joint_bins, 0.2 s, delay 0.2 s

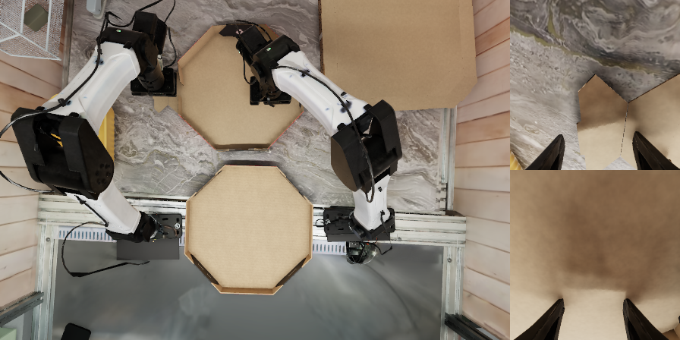R joints 35 131 103 -63 0 34, 356 -56 16, -2 0 -100, 0 -100 0, 59. L joints -11 121 89 -61 -11 -12, 385 259 21, -1 20 -98, 0 -98 -20, 64. Camera 139 -13 739, 2 0 -100, -3 -100 0

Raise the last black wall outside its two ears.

128 128 128 128 128 128 165 127 128 129 127 131 126 137
